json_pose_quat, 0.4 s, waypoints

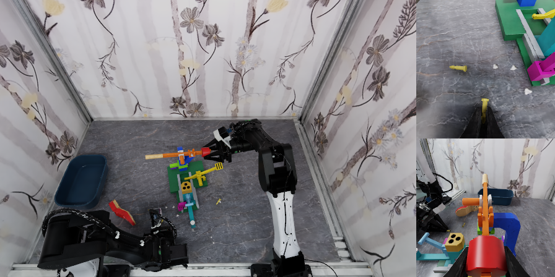R 394 -55 183, -22 97 -9, 98 22 0, 36. L 172 118 14, 80 11 -59, 14 -99 1, 4. Camera -128 -65 903, 64 0 -77, 0 -100 0
{"right": {"position": [0.394, -0.055, 0.183], "rotation": [0.527, -0.461, -0.576, -0.421], "gripper": 0.036}, "left": {"position": [0.172, 0.118, 0.014], "rotation": [0.028, -0.889, -0.062, -0.453], "gripper": 0.004}}

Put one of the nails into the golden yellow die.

{"right": {"position": [0.394, -0.055, 0.186], "rotation": [0.531, -0.461, -0.571, -0.424], "gripper": 0.051}, "left": {"position": [0.171, 0.118, 0.014], "gripper": 0.000}}
